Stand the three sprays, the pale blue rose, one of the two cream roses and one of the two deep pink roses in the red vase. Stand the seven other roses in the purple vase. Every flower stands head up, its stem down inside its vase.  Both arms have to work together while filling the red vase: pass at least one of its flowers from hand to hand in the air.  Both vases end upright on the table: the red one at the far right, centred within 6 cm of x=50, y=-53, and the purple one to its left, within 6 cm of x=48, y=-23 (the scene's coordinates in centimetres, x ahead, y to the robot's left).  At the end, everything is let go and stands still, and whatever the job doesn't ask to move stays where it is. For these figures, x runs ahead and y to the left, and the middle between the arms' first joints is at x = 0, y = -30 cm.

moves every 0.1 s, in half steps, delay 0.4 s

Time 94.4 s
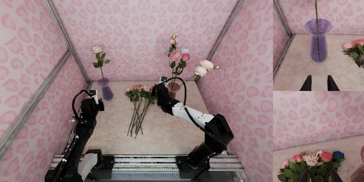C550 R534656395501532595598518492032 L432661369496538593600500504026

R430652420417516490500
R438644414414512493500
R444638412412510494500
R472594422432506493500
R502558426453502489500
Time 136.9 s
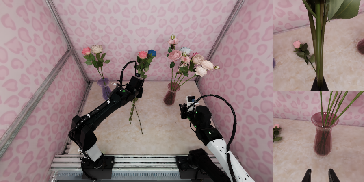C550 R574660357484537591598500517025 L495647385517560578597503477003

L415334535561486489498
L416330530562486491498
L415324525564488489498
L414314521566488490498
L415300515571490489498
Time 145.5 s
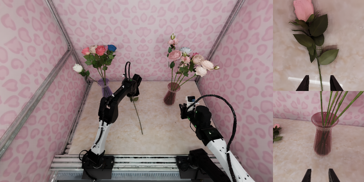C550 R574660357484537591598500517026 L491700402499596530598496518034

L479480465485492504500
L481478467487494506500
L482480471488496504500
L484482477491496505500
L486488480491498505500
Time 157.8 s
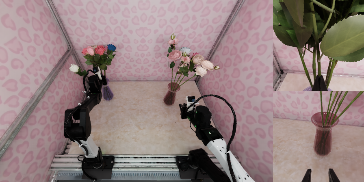C550 R574660357484537591598500517026 L429648421496511599600495505001

L497536500495500497500
L497528500
L500512459
L504498419
L507484386
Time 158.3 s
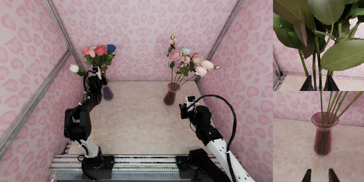C550 R574660357484537591598500517026 L429649421496509600600494505026

L509446374511500501500
L509450387515500503540
L509482400513500503540
L507546442504500505540
L507592477498502507530
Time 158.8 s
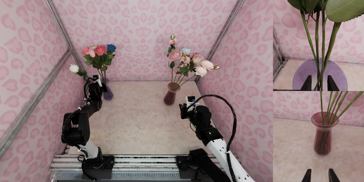C550 R574660357484537591598500517026 L429659409495516599600493506026

L504610499498502510520
L504616507497502513505
L505560506504502512500
L505500506512502511500
L504456507518502509500
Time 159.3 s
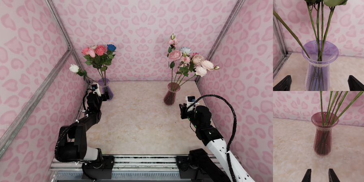C550 R574660357484537591598500517026 L430667394495515599600494506091

L502456506516502507500
L503468503509502505500
L503474503507502505500
L504480502505502503500
L503480503
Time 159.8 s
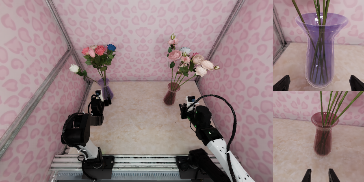C550 R574660357484537591598500517026 L430681394495518598600497506093

L503482503
L503488503
L503492503
L503494503
L503496503
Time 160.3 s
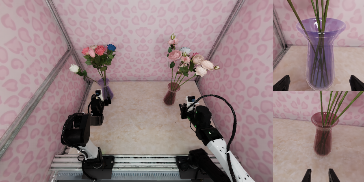C550 R574660357484537591598500517026 L430679394495516599600499505093

L503496503
hold
hold
hold
hold
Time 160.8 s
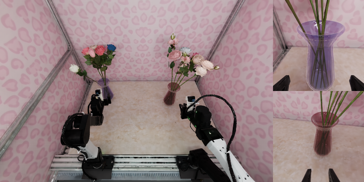C550 R574660357484537591598500517026 L429678394495515599600499505093

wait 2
L498506538
L495510576
L495522605
L495542607
L496548583492500499500
L496546568492500499500
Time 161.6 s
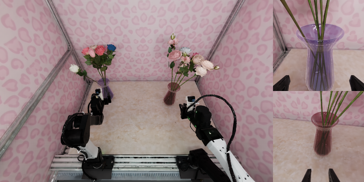C550 R574660357484537591598500517026 L429675400495512599600500505093

L498546535489498499500
L500546516487500500500
L498546501486500499500
L497546500486500499500
L497544500487498500500
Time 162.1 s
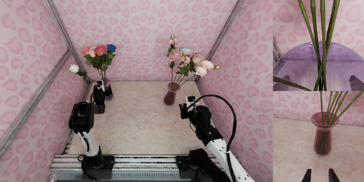C550 R574660357484537591598500517026 L429675417495509600600500505093

L497544500487498500500
L497540500489498499500
L497530500492500499500
L499516498
L499504498
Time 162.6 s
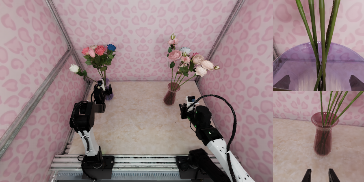C550 R574660357484537591598500517026 L429677418495511599600500505093

hold
hold
L499500498500500500460
L499500498500500500460
L499500498500500500466
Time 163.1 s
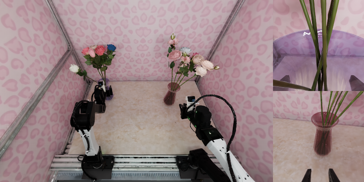C550 R574660357484537591598500517026 L429681418495514599600500505093

L500500500500500500470
L500500500500500500470
L500500500500500500470
L499480498
L500460500
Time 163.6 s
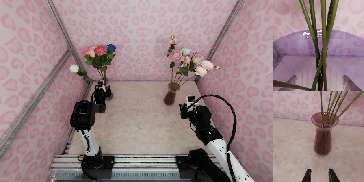C550 R574660357484537591598500517026 L429681418495514599600500505071

L499442498
L499422498
L499404498
L501386502508500501490
L501388504516500500490
L501390504521500501490
L499392506527500501490
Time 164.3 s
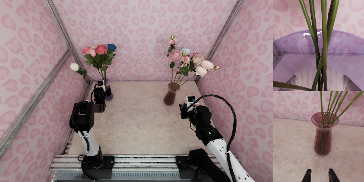C550 R574660357484537591598500517026 L429681417496521598600500505071

L501390507528500500490
L499390508528500500490
L499392508528500500490
L499392508530500502490
L500394510530500502490
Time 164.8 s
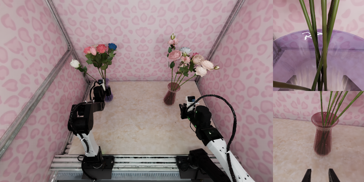C550 R574660357484537591598500517026 L429680416496527596600500505071

L500396513533500502490
L499404514533500502490
L499422511527500501490
L499448508521500501490
L499470506516500500490
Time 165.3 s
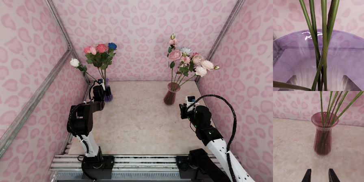C550 R574660357484537591598500517026 L429677416496528596600500505071

L501482504511500501490
L500486503508500501490
L500488503508500501490
L500488503508500501490
L500488503508500501490
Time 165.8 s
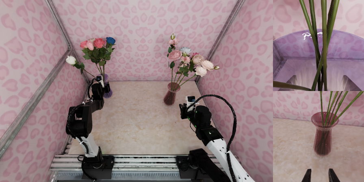C550 R574660357484537591598500517026 L429669417496519598600500505071

L541490493508508501490
L580490484508518501490
L615490473507524499490
L637490466507532499490
L638486460507532499490
L626482462509530498490
L616482462509526498490
L615484463509526498490
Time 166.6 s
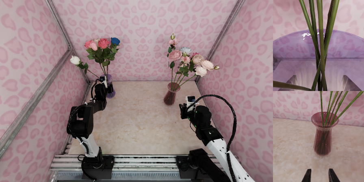C550 R574660357484537591598500517026 L443669415505519598600500495071

L616486462507526499490
L618488461507526499490
L618488461507526499490
L617488464506526498490
L587512473506520498490
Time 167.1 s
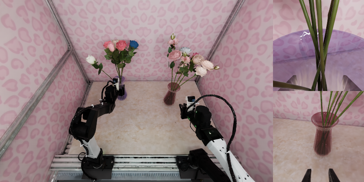C550 R574660357484537591598500517026 L469669409525519595597499475071

L557536485506512498490
L524554498506504498490
L505576503
L496584501
L496578498
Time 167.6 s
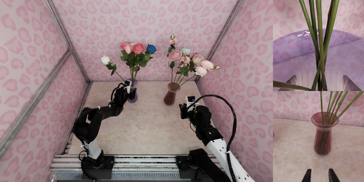C550 R574660357484537591598500517026 L490668402541518590591499459071

L496564498
L496552498
L495538497
L495534494
L495530494
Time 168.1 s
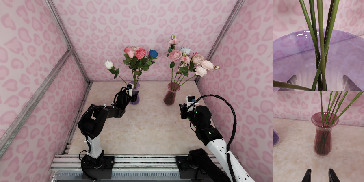C550 R574660357484537591598500517026 L493677403542517589590499457071

L493530495
L493534495
L495536494
L496534495
L497518497
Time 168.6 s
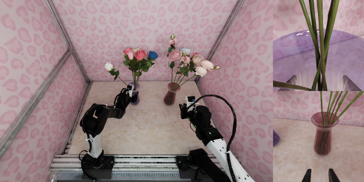C550 R574660357484537591598500517026 L493678403542514589590499457071

L497512500
L499512498
L499512498
L499512498
L499512498
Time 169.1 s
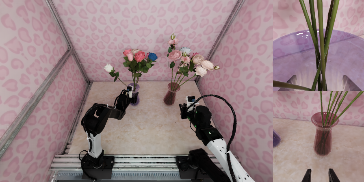C550 R574660357484537591598500517026 L492681402542514590591499458071

L499512498
L499512498
L500506500498500501524
L501500502498500501524
L500500500497500503520
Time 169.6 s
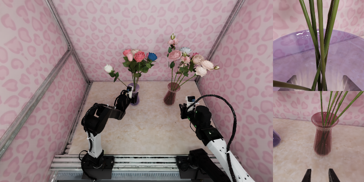C550 R574660357484537591598500517026 L492681402542513590591499458071

L500524500487500506500
L499536498484500508500
L500538497481500508500
L488540469481500508500
L474542439481500508500
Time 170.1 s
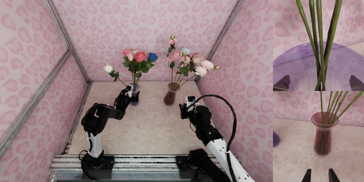C550 R574660357484537591598500517026 L492676403542506591591499458093

L459542412481500508500
L457534403484500508500
L459528405485500507500
L460532406485500507500
L458538408485500507500
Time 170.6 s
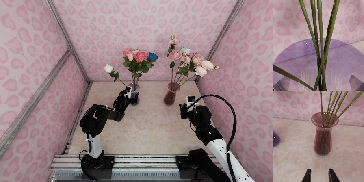C550 R574660357484537591598500517026 L490677398541507591591499459093

L458544408484500508500
L471546436482502510500
L485546466482502510500
L496550488482502510500
L500562490478502511500
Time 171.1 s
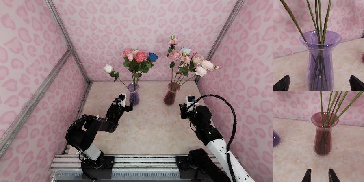C550 R574660357484537591598500517026 L481674379541505591591499459093

L500562490478502511500
L500564490476502512500
L498562491478502511500
L499556493479500509500
L499548496482500510500
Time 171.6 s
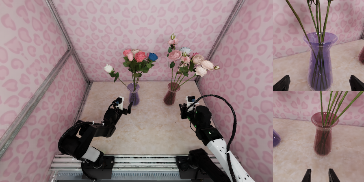C550 R574660357484537591598500517026 L479672374541503591591499459093

L500536497485500507500
L499526498489500506500
L500516500494500502500
L500504500
hold
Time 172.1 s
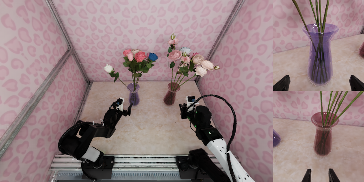C550 R574660357484537591598500517026 L478677373541510591591499459093

hold
hold
hold
hold
hold
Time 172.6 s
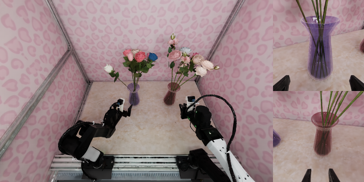C550 R574660357484537591598500517026 L478680373541514590591499459093

hold
hold
hold
hold
hold
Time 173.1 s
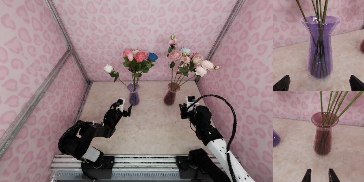C550 R574660357484537591598500517026 L478680373541514590591499459093

hold
hold
hold
hold
hold
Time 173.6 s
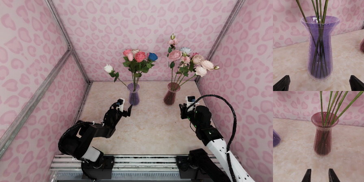C550 R574660357484537591598500517026 L478680373541514590591499459093

done
